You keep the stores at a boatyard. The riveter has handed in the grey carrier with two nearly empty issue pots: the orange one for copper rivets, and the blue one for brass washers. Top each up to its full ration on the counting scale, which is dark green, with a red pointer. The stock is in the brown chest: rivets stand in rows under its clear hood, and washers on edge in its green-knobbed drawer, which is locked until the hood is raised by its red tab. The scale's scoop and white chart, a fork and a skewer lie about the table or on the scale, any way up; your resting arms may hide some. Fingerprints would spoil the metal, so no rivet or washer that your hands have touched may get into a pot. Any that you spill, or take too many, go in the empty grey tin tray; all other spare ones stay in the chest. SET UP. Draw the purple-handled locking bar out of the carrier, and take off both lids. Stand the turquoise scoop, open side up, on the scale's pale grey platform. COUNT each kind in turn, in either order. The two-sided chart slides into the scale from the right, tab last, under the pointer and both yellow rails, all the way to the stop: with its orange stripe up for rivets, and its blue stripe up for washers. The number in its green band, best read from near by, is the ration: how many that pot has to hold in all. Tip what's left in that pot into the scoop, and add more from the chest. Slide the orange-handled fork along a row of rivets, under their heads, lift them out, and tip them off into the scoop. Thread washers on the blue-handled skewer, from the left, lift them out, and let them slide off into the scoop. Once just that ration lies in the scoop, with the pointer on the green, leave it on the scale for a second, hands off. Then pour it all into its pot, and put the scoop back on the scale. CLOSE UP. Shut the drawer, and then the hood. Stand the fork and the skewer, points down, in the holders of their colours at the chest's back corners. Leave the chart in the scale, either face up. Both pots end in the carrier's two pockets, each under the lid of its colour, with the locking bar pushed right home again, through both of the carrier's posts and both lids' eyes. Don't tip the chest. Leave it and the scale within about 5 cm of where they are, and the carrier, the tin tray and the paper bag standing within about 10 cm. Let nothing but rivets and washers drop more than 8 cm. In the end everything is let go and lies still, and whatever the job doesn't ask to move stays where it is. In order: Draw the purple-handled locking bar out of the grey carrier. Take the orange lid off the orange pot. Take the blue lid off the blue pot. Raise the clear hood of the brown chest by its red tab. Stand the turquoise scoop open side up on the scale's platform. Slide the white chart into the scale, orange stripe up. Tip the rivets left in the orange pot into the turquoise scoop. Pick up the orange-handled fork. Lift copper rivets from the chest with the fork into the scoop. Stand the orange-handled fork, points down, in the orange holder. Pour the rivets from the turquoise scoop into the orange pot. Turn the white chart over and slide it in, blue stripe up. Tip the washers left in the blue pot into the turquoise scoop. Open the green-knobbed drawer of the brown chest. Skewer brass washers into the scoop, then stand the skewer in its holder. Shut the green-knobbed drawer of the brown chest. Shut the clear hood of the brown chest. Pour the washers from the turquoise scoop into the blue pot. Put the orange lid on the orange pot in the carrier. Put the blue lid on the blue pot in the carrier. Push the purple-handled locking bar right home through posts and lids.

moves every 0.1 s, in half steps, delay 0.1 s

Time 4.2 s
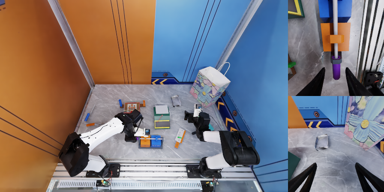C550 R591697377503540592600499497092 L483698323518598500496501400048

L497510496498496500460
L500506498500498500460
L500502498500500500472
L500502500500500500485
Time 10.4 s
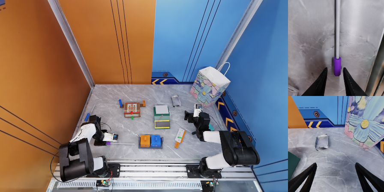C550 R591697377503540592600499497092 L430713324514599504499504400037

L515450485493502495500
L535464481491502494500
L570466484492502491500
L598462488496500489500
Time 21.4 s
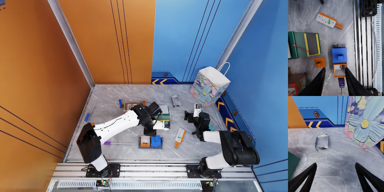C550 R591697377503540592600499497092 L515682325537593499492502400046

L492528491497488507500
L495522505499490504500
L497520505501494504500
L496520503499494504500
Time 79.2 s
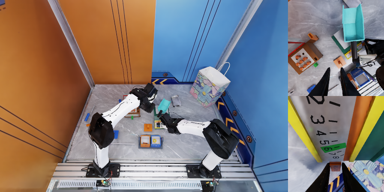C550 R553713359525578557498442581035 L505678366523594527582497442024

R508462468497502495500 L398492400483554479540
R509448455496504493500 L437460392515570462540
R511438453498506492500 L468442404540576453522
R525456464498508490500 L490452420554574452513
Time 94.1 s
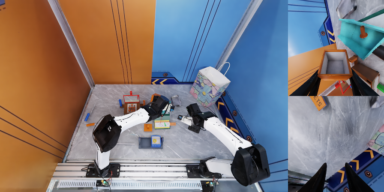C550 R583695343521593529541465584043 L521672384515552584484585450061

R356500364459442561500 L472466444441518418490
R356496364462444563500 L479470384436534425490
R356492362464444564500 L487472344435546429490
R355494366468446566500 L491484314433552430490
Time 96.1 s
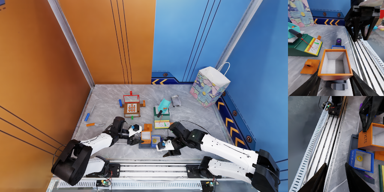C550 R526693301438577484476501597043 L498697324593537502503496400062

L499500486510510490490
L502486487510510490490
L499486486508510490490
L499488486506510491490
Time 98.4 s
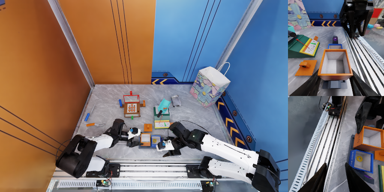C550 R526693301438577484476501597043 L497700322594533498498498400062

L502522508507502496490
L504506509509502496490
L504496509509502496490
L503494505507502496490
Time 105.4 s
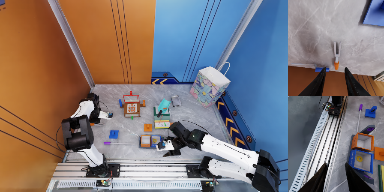C550 R526693301438577484476501597043 L409703358482598506508507401044

L458492496487502519500
L476488495494500509500
L484488493495500505500
L489490494495500503500
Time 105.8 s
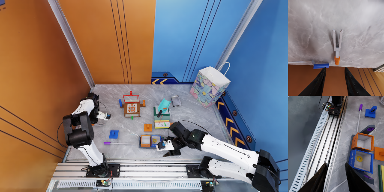C550 R526693301438577484476501597043 L404704358473596501506503400044

L489490494
L493494493
L496498491
L500502492
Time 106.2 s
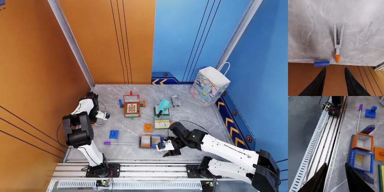C550 R526693301438577484476501597043 L402702358471596501506502400044

L501502496
hold
hold
hold
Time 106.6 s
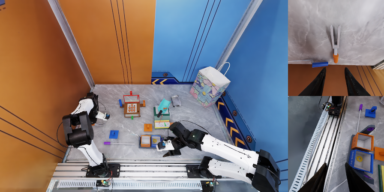C550 R526693301438577484476501597043 L402703357472596498506500400044

hold
L496516501
L490530500
L485546499
L485556495
L487558496
L488554500
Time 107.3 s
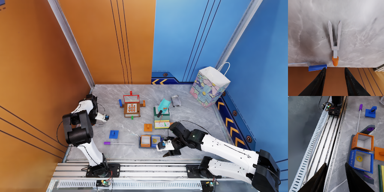C550 R526693301438577484476501597043 L400708357472596497506499400044

L489550504504502501500
L490550502
L494536501
L498524500
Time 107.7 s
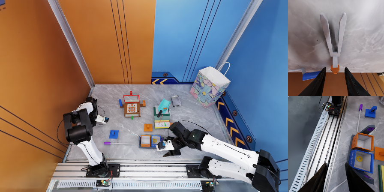C550 R526693301438577484476501597043 L398715357471596498506499400044

L500512502
L502510500
L503510495
L503510495
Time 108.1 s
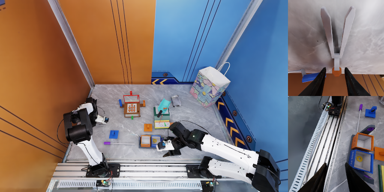C550 R526693301438577484476501597043 L397716357471596499506501400044

L503510493500500500460
L504506497500500500460
L502502500500500500479
L502502500500500500484
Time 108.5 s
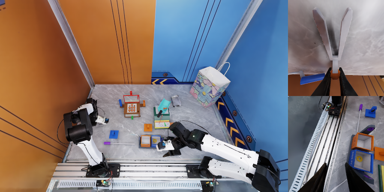C550 R526693301438577484476501597043 L398717357471596499506501400017

L502502500500500500484
L502502500500500500484
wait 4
L502478500
L502454500
L506444499500486500490
L508434500500472500490
L511438504502444502490
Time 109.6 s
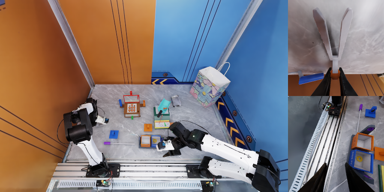C550 R526693301438577484476501597043 L398715356472596496508498400017

L514452497498422500490
L522470487494404499490
L527486480489396498490
L538488474489390498490
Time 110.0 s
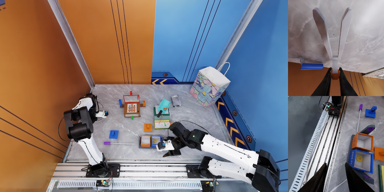C550 R526693301438577484476501597043 L399709358474596488541500409017

L545482479492388500490
L554478483496386499490
L560478486496386499490
L565478489496386499490
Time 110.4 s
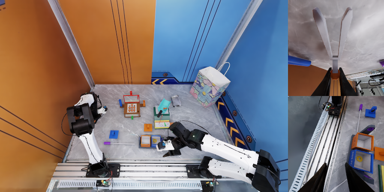C550 R526693301438577484476501597043 L404709357483595475581499441017

L568478494495386497490
L569478498496386499490
L569476500498386498490
L570476502498386498490
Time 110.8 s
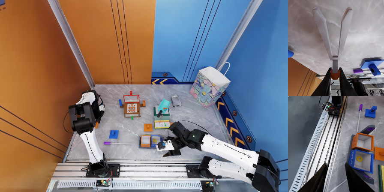C550 R526693301438577484476501597043 L413708357497596471599499489017

L571476506498384498490
L571478508498384500490
L571480506498384500490
L574484503500386502490
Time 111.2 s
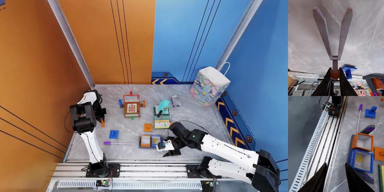C550 R526693301438577484476501597043 L422709359512595473591501541017

L575482505504386501490
L575486509508386500490
L576492511508384498490
L558508515508408498490
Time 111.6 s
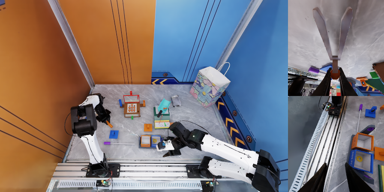C550 R526693301438577484476501597043 L433711356522596480559503581017

L539520523508432498490
L520524527508458498490
L511524524508476498490
L506512519508486498490
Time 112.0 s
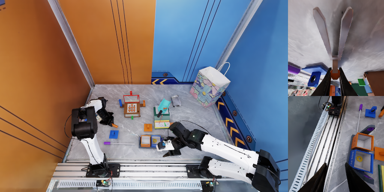C550 R526693301438577484476501597043 L438716357526596489531502595017

L507504513504492497490
L504502511502494500490
L504502509
L502502508
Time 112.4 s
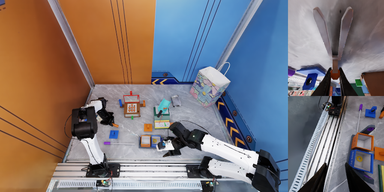C550 R526693301438577484476501597043 L439716358528596491528500596017

L502502508
L504502507
L501502506
L501502506502500500522
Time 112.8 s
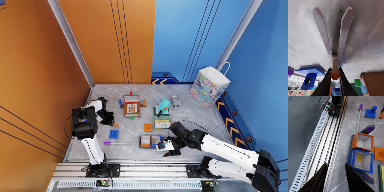C550 R526693301438577484476501597043 L439717358528596492526501596017

L501502504502500500522
L501500504502500500518
L501498494
L500496490
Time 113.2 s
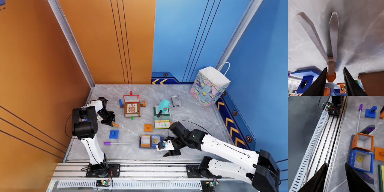C550 R526693301438577484476501597043 L439717360527596495526498596038

L500496490
L500496490
L500496490
L500496492
L501496494
L500496498
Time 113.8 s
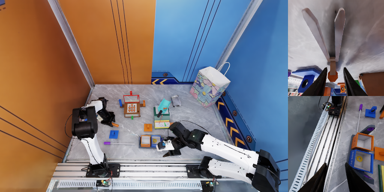C550 R526693301438577484476501597043 L440717359528596493526500597038

L500496500
hold
hold
hold
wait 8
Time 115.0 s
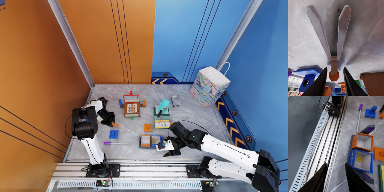C550 R526693301438577484476501597043 L440717359528596493526500597038

hold
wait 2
R482488512498504500500 L492478502
R464474524498508500500 L482456504
R428452549496516501500 L475422509505502503500
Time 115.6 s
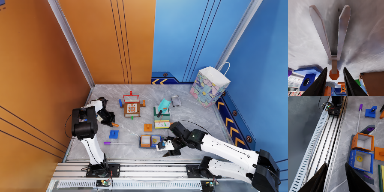C550 R525692301438577484476501597043 L440716359528596492526500596038

R400438571496522503500 L468398515511504506500
R379448590498528509500 L469374518529512514500
R371464599500530512500 L471360518546520523500
R368488604501532516500 L470352522557526531500
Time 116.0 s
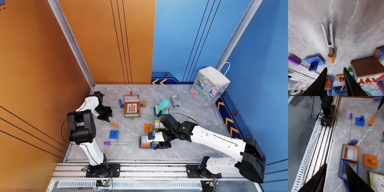C550 R508685313435575488486504599043 L436697362523597506530487594038

R361496610504534520500 L466348531564528536500
R358504614507534523500 L463360540564526536500
R354506617509534527500 L460372543560524537500
R354514615512532528500 L466400544549520531500
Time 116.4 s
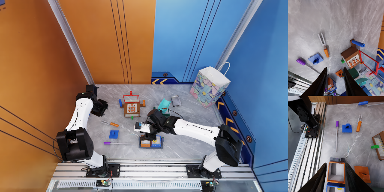C550 R491688326431572495498504600043 L433676364513594532543466584038

R355522613512532528500 L468416545542516526500
R359538608510532529500 L473446540530510518500
R364548605510530529500 L478468533521506514500
R377558596510528529500 L482478530516504509500
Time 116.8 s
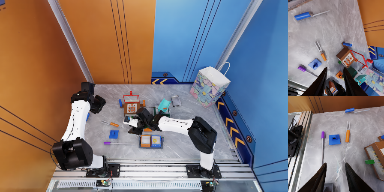C550 R471697341425566506511503599043 L431666366508589545553458574038

R387560586510528529500 L483480528514502507500
R410544569509524527500 L485482526514500507500
R426526558511520524500 L487482527513500505500
R451498542510514520500 L488484523511500506500
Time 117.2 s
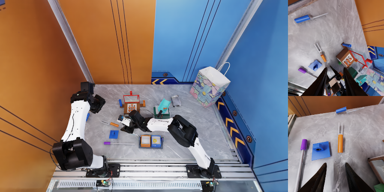C550 R457711351422561515521503598043 L430665367507588547554457572038

R466482533509510516500 L491486518507500505500
R478478523507508513500 L494492511
R481484518506506509500 L497498507
R485490517506506507500 L498506500
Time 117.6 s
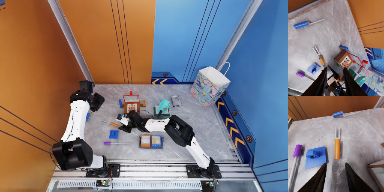C550 R453711353420557519524502597043 L429662369505586552555455570038

R487492515506504507500 L500508500
R488496513503504505500 L500508500
R493504507 L502508500
R498506502 L502506498
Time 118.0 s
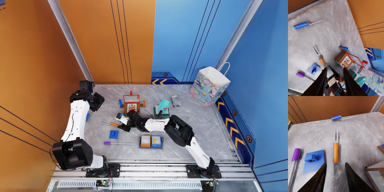C550 R451710355419554521526500597043 L428663370504586551556455570038

L502504498
hold
hold
hold
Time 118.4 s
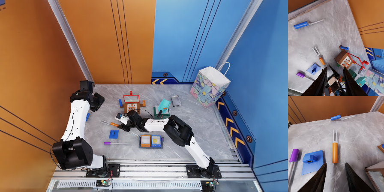C550 R451710356419554522526500596043 L428663370504586551556455570038

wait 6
R482510502
R462520506
R445530511
R441546512
R453548511499502494500
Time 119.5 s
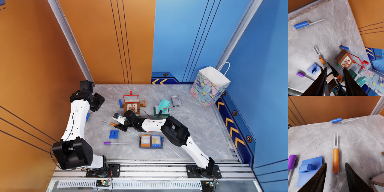C550 R444711357417551522525500597043 L429663369504586551555456570038

R464546511497502495500
R483532507497502495500
R495518507
R503510505
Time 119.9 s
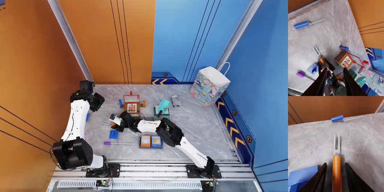C550 R438717358417552521525500597043 L429663369504586551555456570038

R503506505
R501506504
R501506504
R503508504
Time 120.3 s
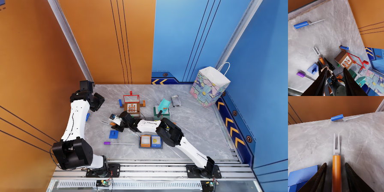C550 R438716358418553522525500597043 L429663369504586551555456570038

R504510501
R504508501500502498460
R502506502500500498460
R502504502500500500478
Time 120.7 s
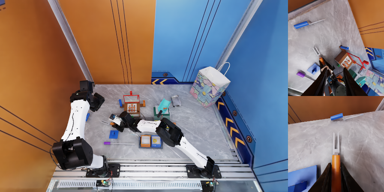C550 R438717358418554522526500597020 L429663369504586551555456570038

R500502500500500500484
R500502498500500500484
R500502498500500500484
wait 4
R502478500
R502452500
R516430497497512495490
R531408492492526491490
R559384480489552486490
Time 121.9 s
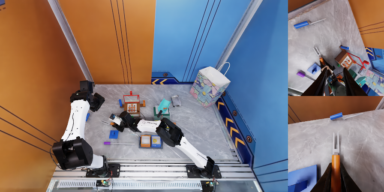C550 R440717358422558524530502595017 L429663369505586551555456570038

R577362468487574486490
R580350459489590488490
R582354459492602489490
R594380473492610489490
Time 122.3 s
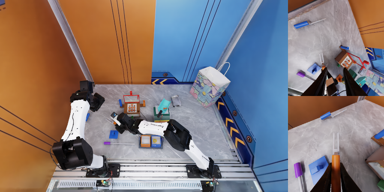C550 R449701350440566544562503579017 L429663369505586551555456570038

R610400488491616487490
R622420500494618489490
R629432503498618492490
R616482517500598490490
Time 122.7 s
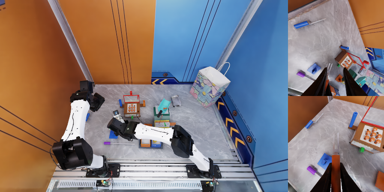C550 R457688346466571562590505544017 L429663369505586551555456570038

R604532528501578485490
R582556532501550484490
R555548532504528487490
R536512527507516494490
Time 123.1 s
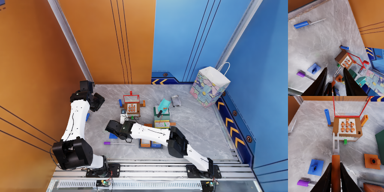C550 R467693348491573568599502510017 L429663369505586551555456570038

R525492523507510496490
R517484515508506498490
R514482509507504496490
R514484509507504496490
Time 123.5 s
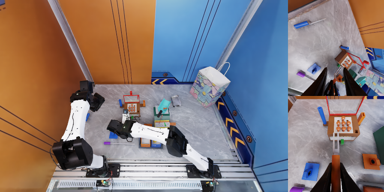C550 R469695350494573568600501507018 L429663369505586551555456570038

R514484509507504496490
R514486507505504497490
R511488506
R511490504
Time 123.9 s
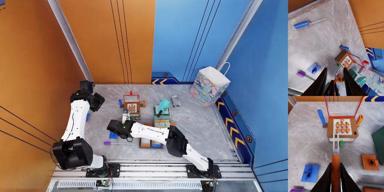C550 R470695351496572570600501505018 L429663369505586551555456570038

R509490502
R504490501
R502492500
R500490498
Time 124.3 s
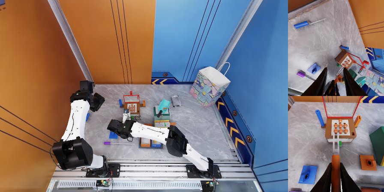C550 R471695351498571570600499505018 L429663369505586551555456570038

R498490498
R498490498
R498490498
R498490498
R498490498
R498492498
R498494498
